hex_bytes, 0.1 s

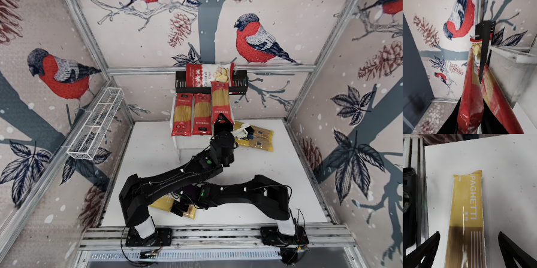R -141 832 268, -64 75 17, 25 -1 97, 94. L 74 477 476, -1 -5 100, 2 100 5, 25. Camera 900, -1 77 64, 100 1 0

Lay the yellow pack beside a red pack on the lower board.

7F27E987A81280480300381A80B8198047BB7FDFFF
